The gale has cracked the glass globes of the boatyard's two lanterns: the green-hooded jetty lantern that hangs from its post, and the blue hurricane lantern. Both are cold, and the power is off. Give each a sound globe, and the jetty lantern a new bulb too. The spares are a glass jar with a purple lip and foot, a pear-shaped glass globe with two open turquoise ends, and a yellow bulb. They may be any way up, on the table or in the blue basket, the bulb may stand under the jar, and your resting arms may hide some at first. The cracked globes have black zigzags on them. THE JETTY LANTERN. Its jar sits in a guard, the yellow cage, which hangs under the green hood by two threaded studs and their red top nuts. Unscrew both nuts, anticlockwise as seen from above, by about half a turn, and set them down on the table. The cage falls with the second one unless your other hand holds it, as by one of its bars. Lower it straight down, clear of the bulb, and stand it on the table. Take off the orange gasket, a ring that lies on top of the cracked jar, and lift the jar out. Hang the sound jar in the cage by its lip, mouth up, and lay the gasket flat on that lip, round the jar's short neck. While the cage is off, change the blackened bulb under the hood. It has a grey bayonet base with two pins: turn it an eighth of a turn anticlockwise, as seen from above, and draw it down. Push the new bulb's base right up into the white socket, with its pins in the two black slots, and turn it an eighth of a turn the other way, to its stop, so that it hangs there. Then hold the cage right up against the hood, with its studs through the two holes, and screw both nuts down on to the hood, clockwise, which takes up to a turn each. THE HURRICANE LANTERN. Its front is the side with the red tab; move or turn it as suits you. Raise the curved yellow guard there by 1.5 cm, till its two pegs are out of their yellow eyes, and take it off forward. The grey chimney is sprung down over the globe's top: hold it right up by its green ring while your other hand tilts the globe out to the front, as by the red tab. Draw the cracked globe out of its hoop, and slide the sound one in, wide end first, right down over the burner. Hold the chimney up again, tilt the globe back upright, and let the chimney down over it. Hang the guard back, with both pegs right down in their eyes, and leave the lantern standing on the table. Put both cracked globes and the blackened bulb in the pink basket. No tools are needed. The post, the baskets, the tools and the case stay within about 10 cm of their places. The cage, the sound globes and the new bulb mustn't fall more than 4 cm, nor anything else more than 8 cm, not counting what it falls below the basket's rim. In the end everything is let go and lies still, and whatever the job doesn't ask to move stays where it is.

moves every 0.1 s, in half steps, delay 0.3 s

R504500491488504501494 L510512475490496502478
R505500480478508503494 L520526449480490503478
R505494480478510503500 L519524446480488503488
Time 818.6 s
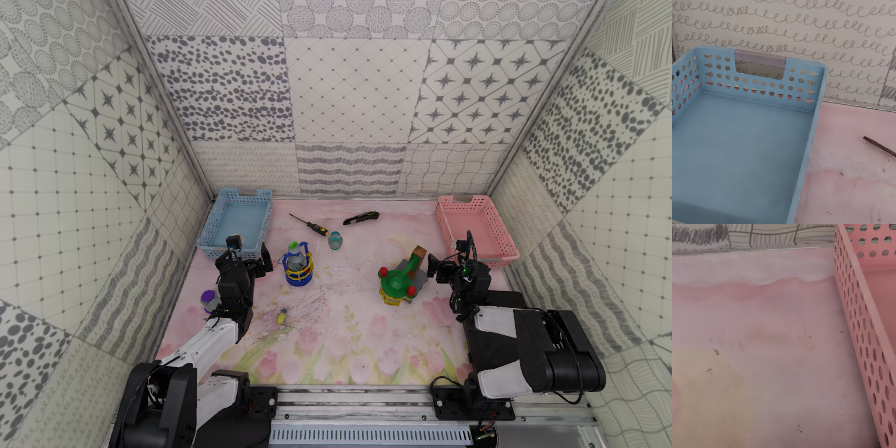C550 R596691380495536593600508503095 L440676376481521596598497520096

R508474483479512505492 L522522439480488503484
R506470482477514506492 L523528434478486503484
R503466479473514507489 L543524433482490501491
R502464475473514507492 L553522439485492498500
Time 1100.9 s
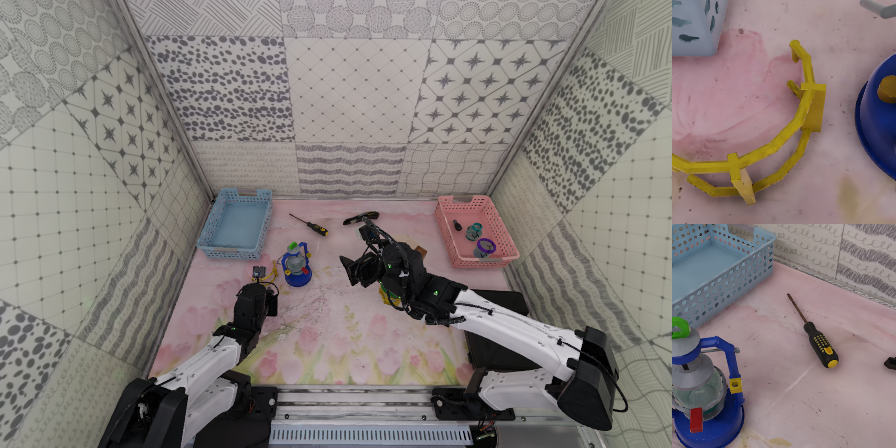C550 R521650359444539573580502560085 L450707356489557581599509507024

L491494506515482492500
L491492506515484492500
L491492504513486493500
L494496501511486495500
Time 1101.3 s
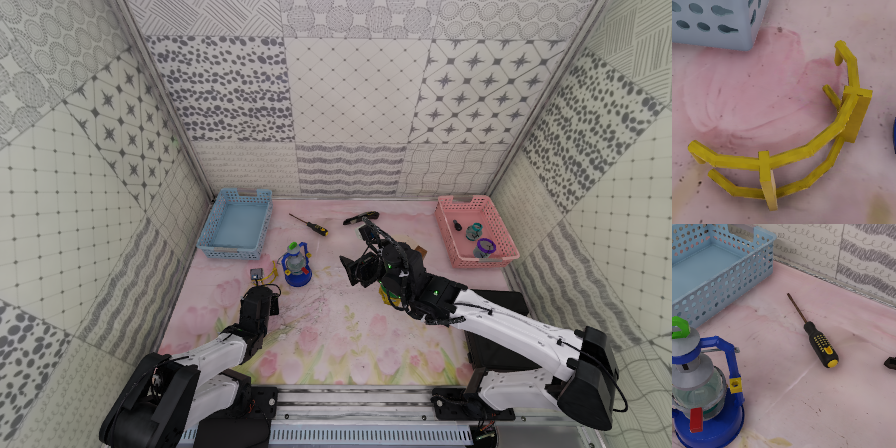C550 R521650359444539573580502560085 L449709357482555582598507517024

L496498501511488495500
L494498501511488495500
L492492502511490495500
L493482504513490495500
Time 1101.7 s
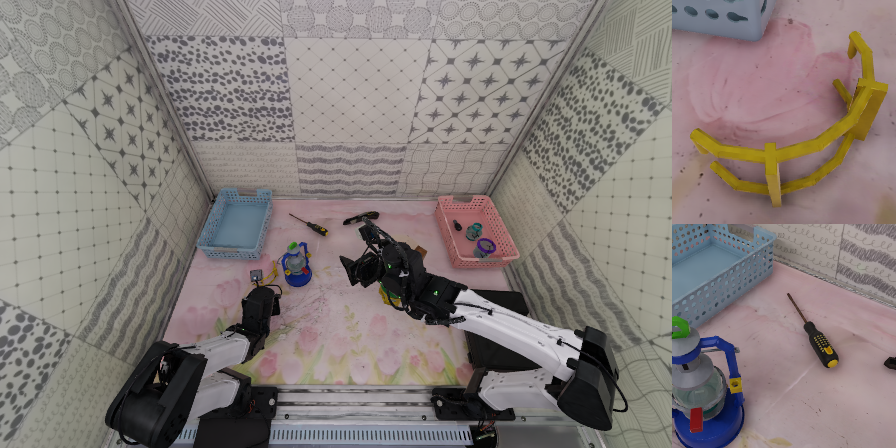C550 R521650359444539573580502560085 L449711357480555581598506520024

L495478505513492495500
L495480503513494495500
L497482503512494497500
L497482503512494497500
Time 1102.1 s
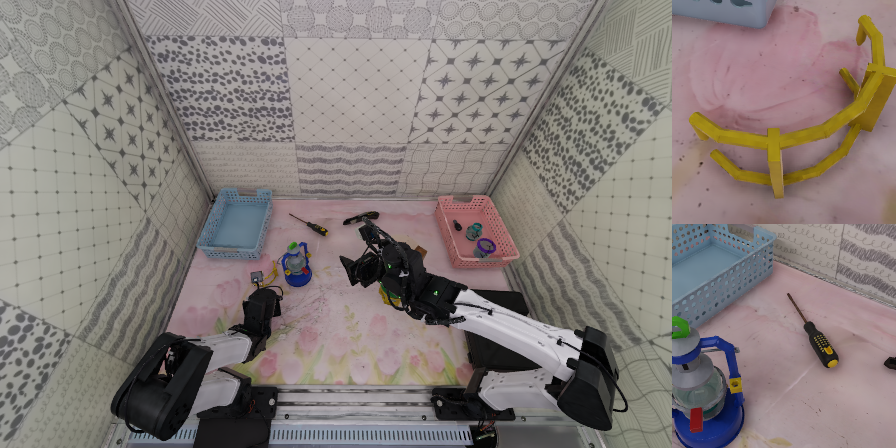C550 R521650359444539573580502560085 L448712356478555581597506522024

L497482505512494497500
L497484505509496496500
L499490502506498499500
L500494502
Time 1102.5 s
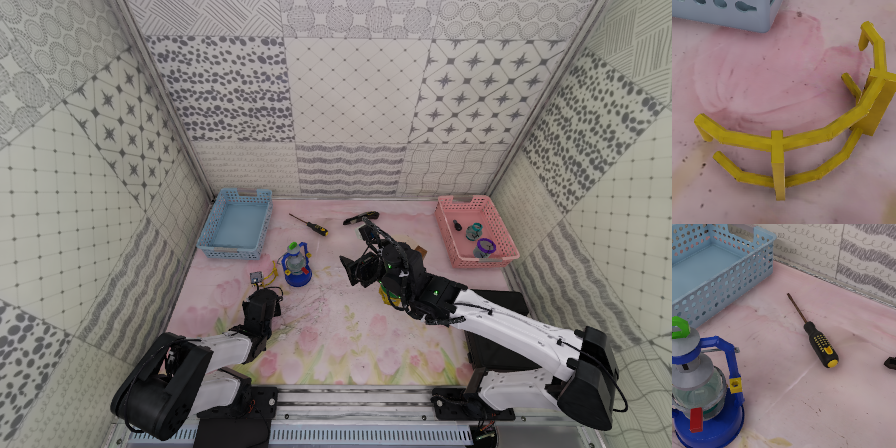C550 R521650359444539573580502560085 L448711356477553582597504524024

hold
hold
hold
hold
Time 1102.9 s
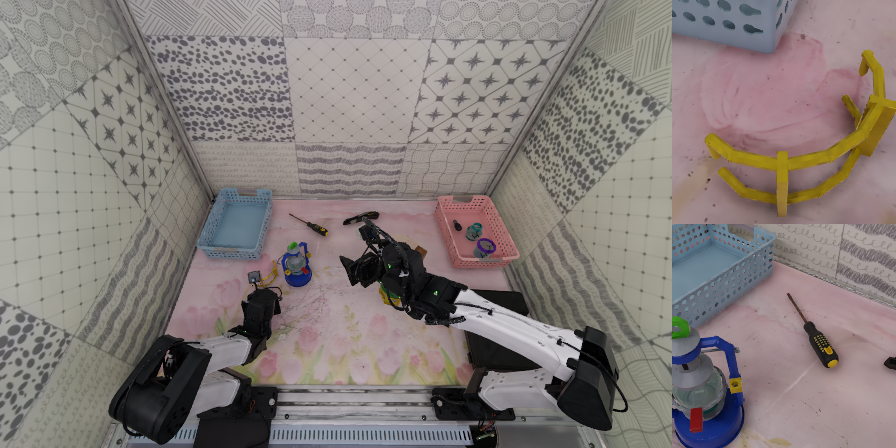C550 R521650359444539573580502560085 L448710357477551583597503525024

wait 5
L500504516501502498500
L501506535507502494500
L498516548505502497500
L494514557507502496500
L494504559510500498500
L493500553508500500500
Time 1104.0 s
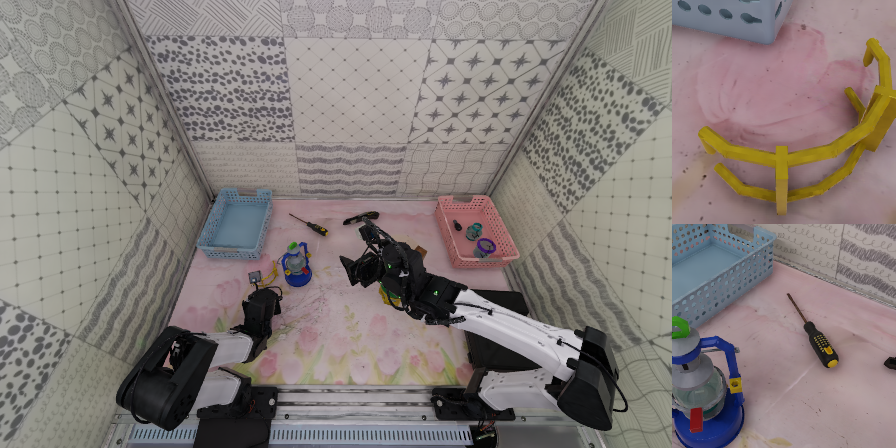C550 R521650359444539573580502560085 L447715358476553581597504526024

L498492540508502500500
L499488527508502498500
L501488520508502498500
L502490516506502499500
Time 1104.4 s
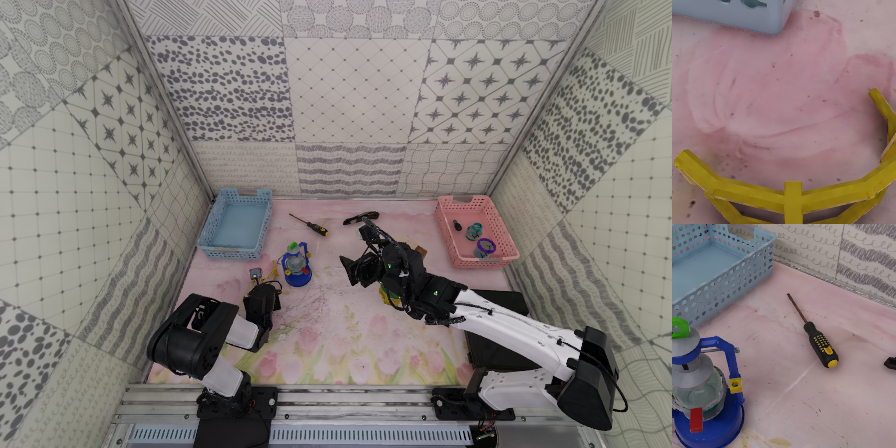C550 R521650359444539573580502560085 L445718364475554581596505527024

L502492514504502499495
L502494514504502499495
L501494512502500500490
L500496508502500500490
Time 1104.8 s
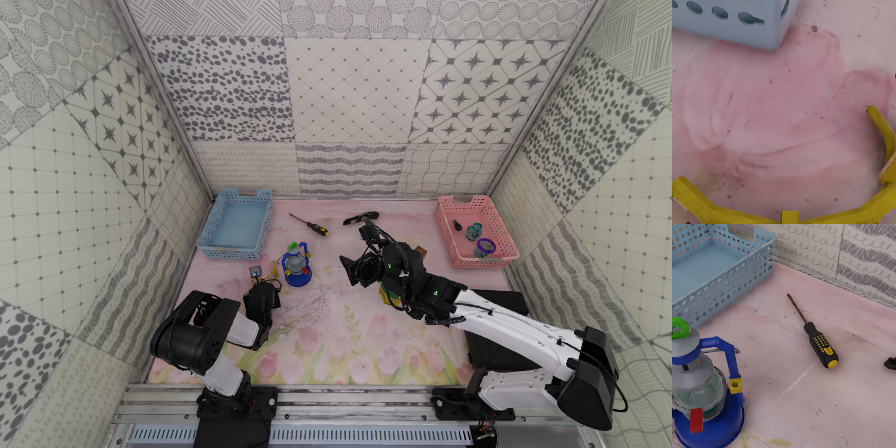C550 R521650359444539573580502560085 L446717365476552582596503526022

L499498504502500500492
L498500499500500500494
L500502498498500500495
L500502498498500500495
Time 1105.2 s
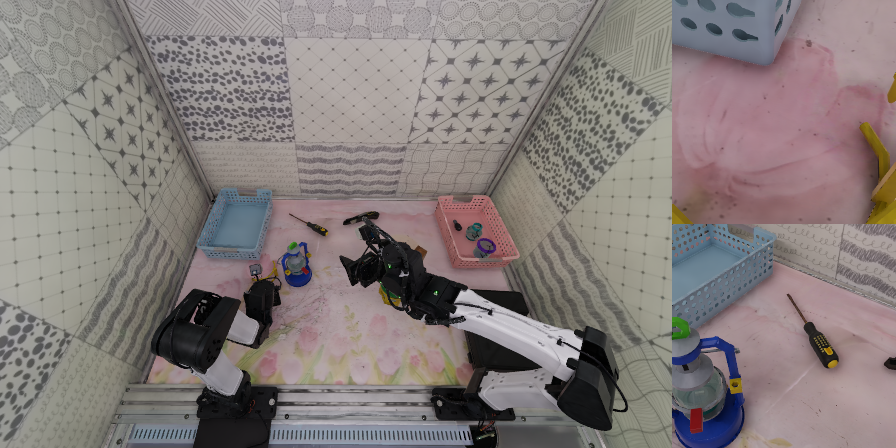C550 R521650359444539573580502560085 L446716366476551583596503526009

hold
hold
hold
L500502498498500500505
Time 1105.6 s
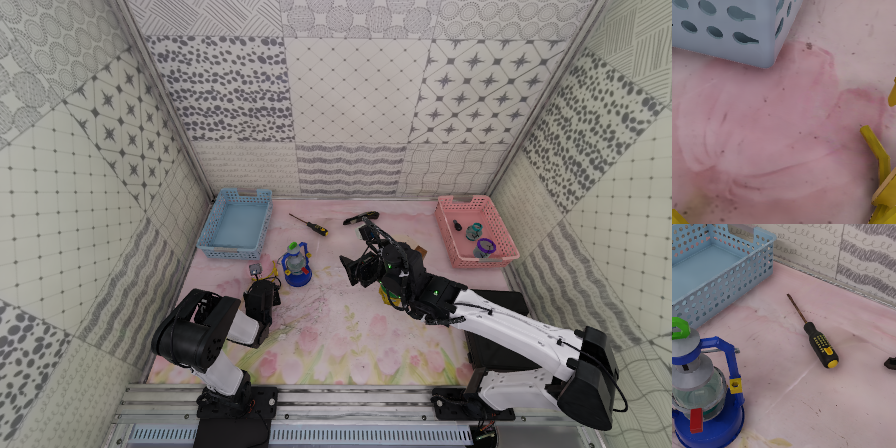C550 R521650359444539574580502560085 L446716367476551583596503526004

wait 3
L491494488494502501500
L482488480488502501500
L474472461488500503500
L472464445491498504500
L480470429491500504500
L484488413487500505500
L488502412483498506500
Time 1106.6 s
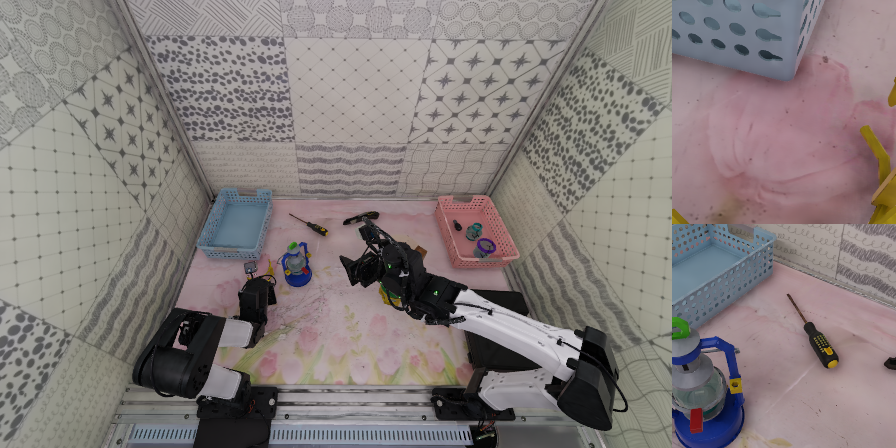C550 R521650359444539574580502560085 L442708364476550583596502527004

L490508414482496509500
L500510419482494509500
L506512420484492510500
L529510435486496503500
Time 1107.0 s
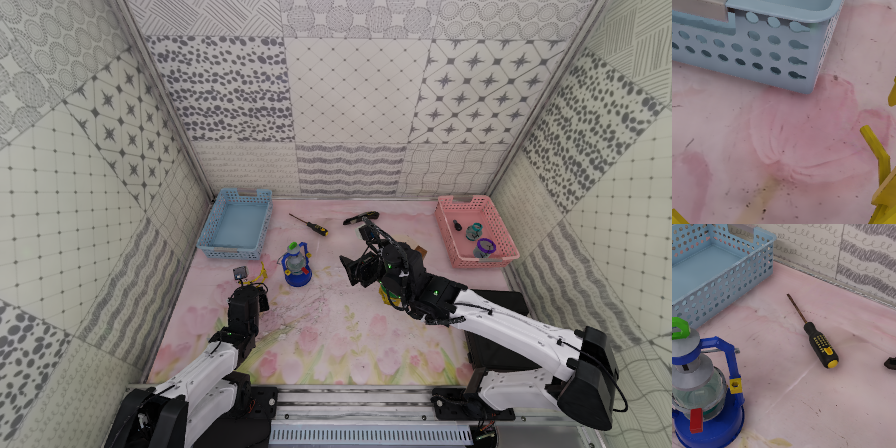C550 R521650359444539574580502560085 L441700354476548584596502526004

L545500449494496500500
L547486467500494494500
L551482475503490495500
L552482478505484495500
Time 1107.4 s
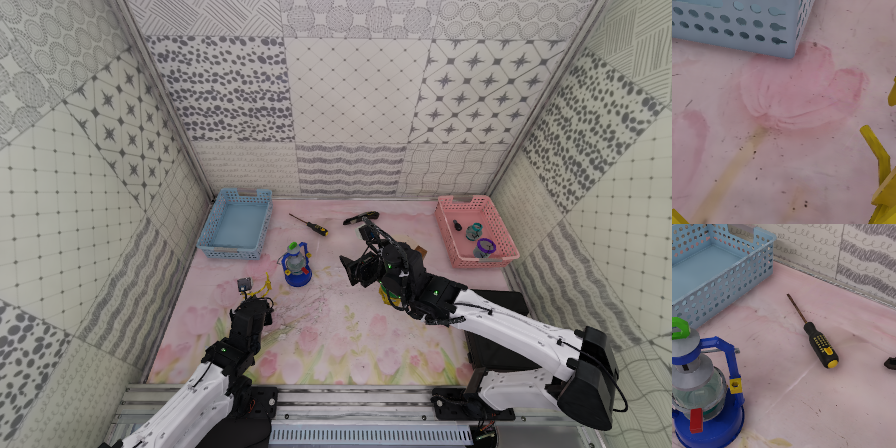C550 R521650359444539574580502560085 L448699344480551584598505520004

L561482478505484497500
L534482487507480496500
L531482500511480495500
L540486510511482495500
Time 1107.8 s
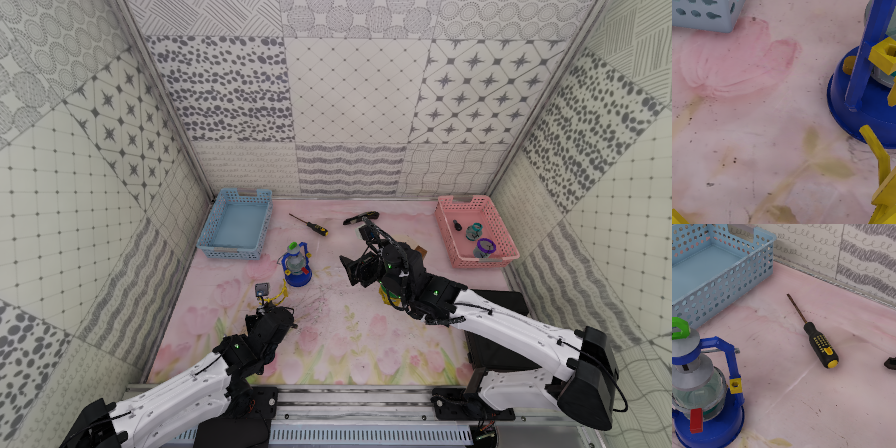C550 R521650359444539574580502560085 L462698340485554583599505515004

L566486514511488495500
L553486513511490495500
L548488519510490491500
L551484528514492488500
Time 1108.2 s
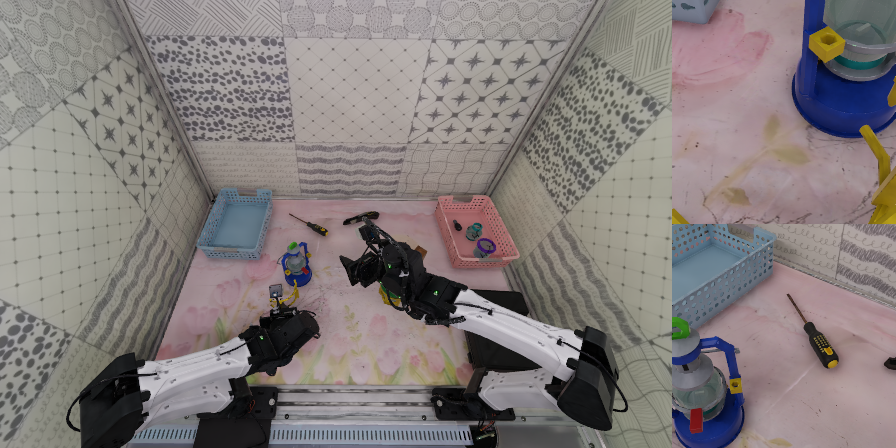C550 R521650359444539574580502560085 L471698340481554582598506519004

L567488535512496489500
L575490537511498487500
L560490551511498487500
L544492559510498489500
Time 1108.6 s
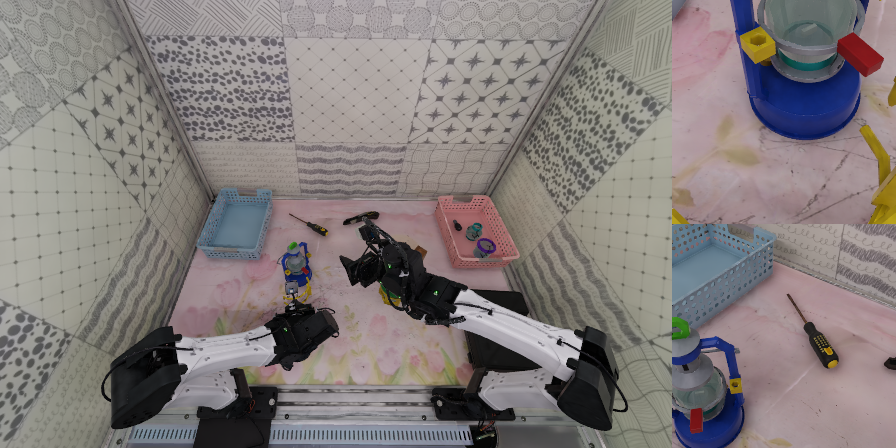C550 R521650359444539574580502560085 L479698343481554582598504520004

L527494559508500492500
L511496553506500499500
L504496540
L498498533503502503500
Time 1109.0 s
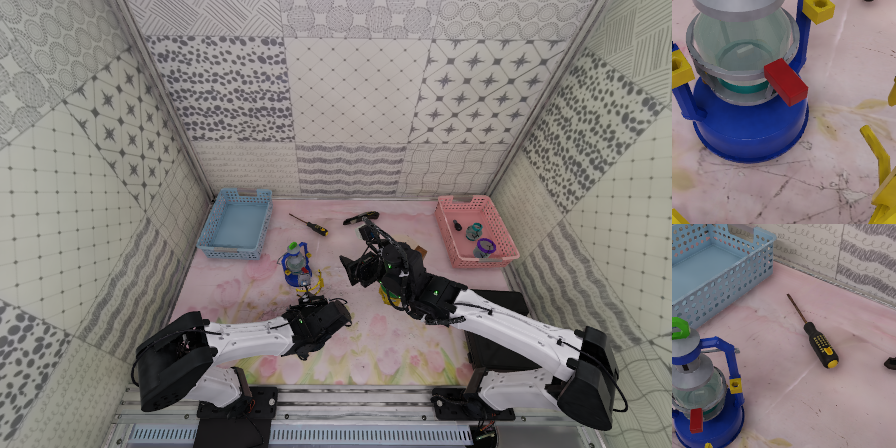C550 R521650359444539574580502560085 L485698350482553583598499522004

L496500526
L495502520501502506500
L494504518
L492508517501500506500
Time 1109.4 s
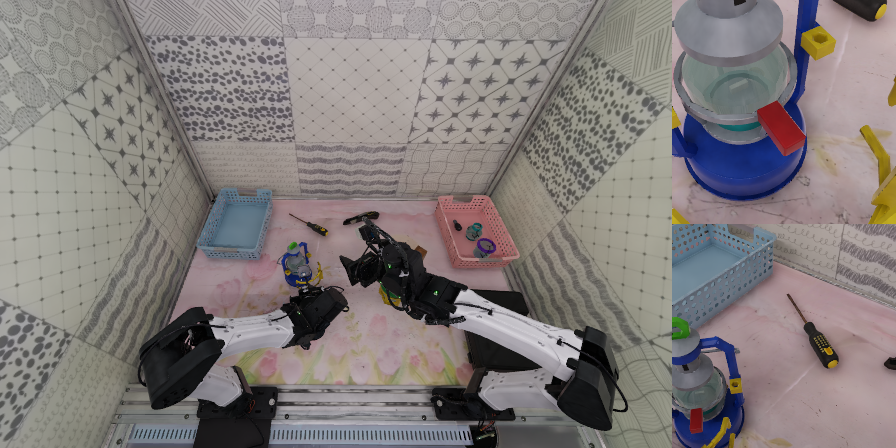C550 R521650359444539574580502560085 L484698355481552583598500522004

L490508517
L493510512
L496510507
L499512502
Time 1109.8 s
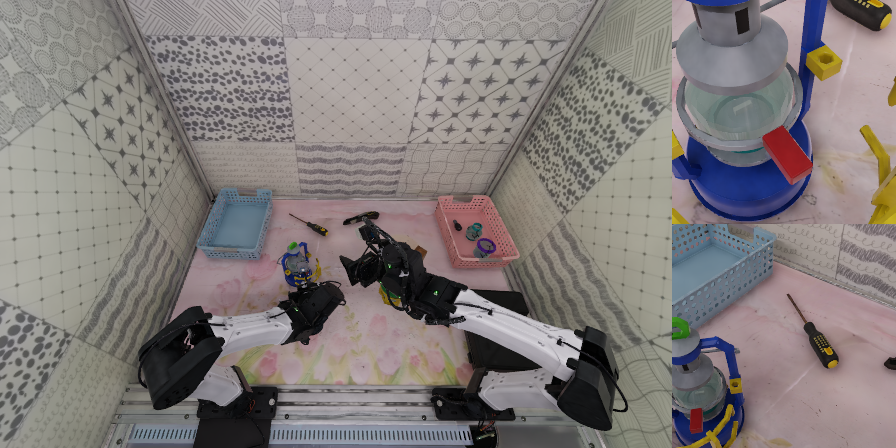C550 R521650359444539574580502560085 L483697358481552583598501522004

L498512500
L496514499
L496512499
L496506499
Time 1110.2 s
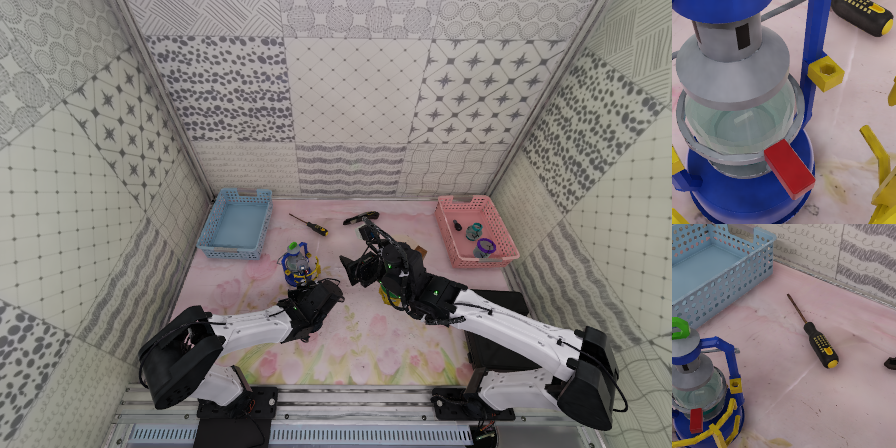C550 R521650359444539574580502560085 L483697359481551584598502521004

hold
hold
hold
hold
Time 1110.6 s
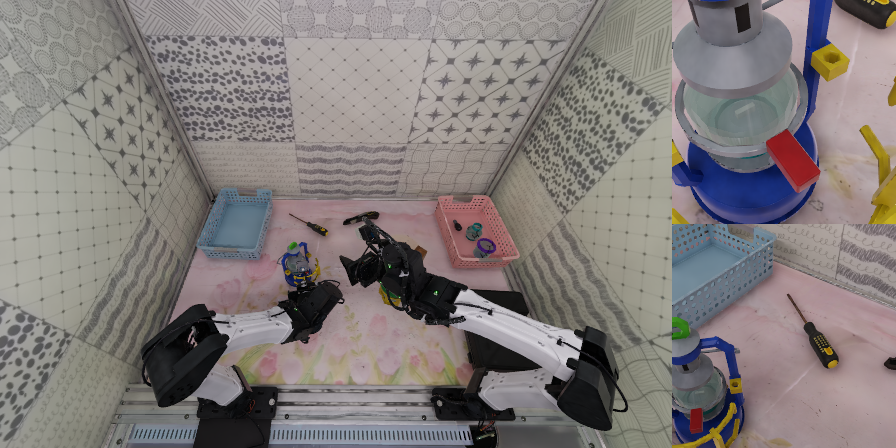C550 R521650359444539574580502560085 L483698359481551584598502521004

L492498517502500500500
L487498528503502497500
L487498530503504495500
L492500525501506498500
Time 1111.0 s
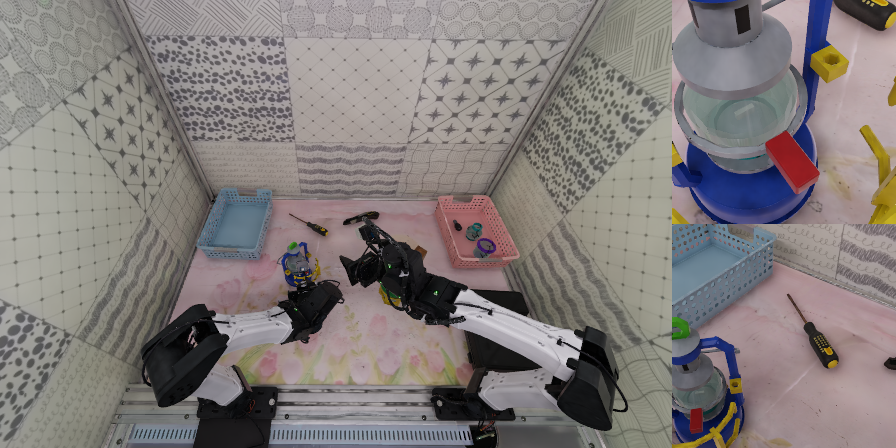C550 R521650359444539574580502560085 L482698359480551584598502521004

L497498519501506498500
L496498516502506500500
L495500514
L497500511500504502500
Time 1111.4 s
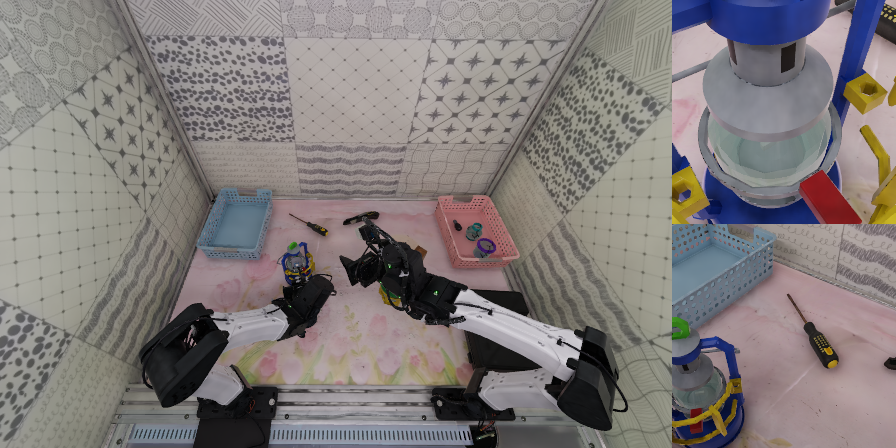C550 R521650359444539574580502560085 L478699363479550584597502523004

L497498511
L500498508
L501502506
L504506501498504500500
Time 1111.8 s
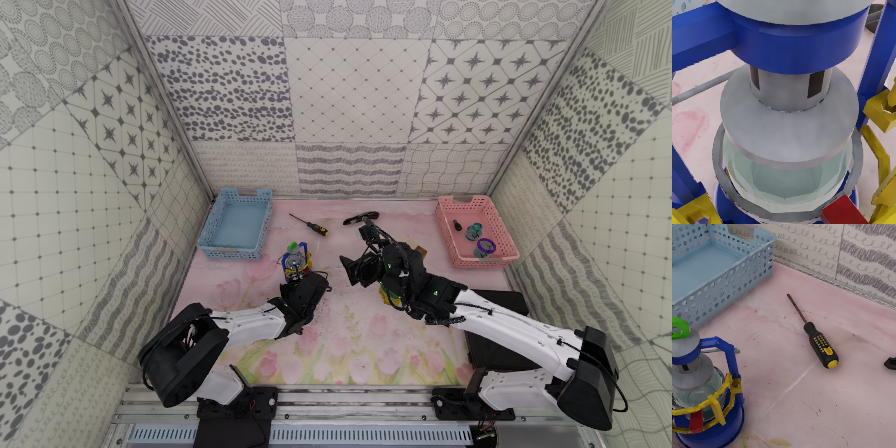C550 R521650359444539574580502560085 L476699365478549584597503523004

L504504501
L506502500
L506502500
L507500502
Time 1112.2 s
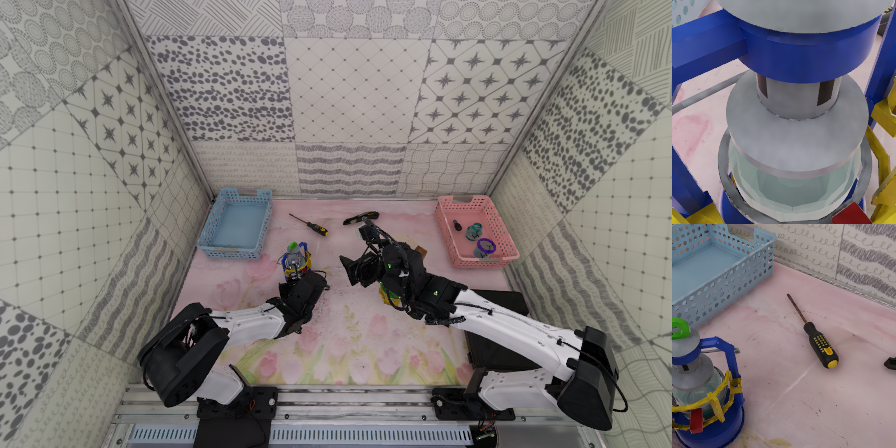C550 R521650359444539574580502560085 L475699365478549584597505522004

L507500502
L506500500
L506500500
L504500501
L504498501
hold
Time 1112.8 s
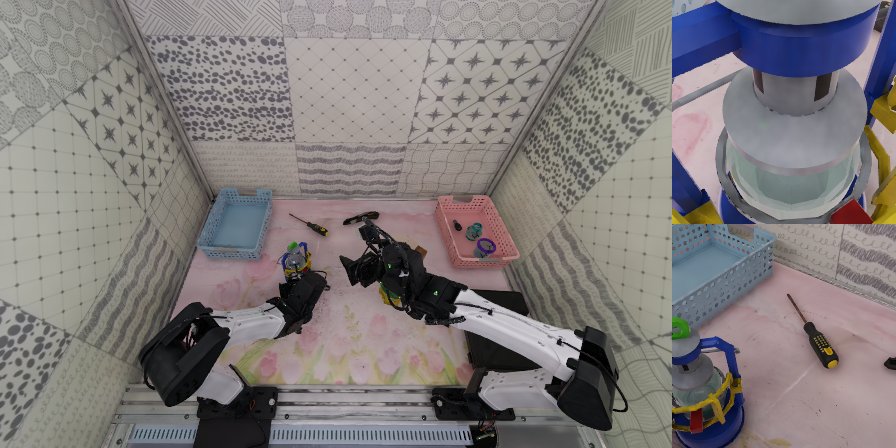C550 R521650359444539574580502560085 L475700365479550584598505522004

hold
hold
L505496503501500498500
L507494504503498497500
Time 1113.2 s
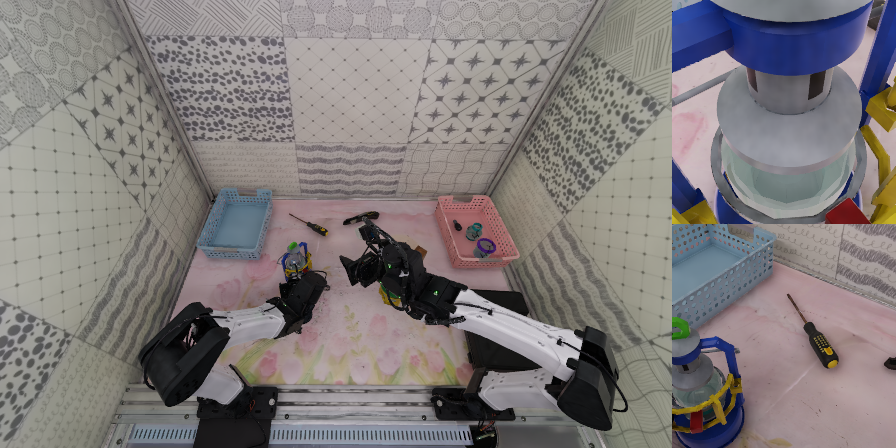C550 R521650359444539574580502560085 L475700365480550584598504521004

L507498504
L505500505
L506498507505498495500
L506498507505498495500
L503504503
L500510500501498498500
L498514499500498500500
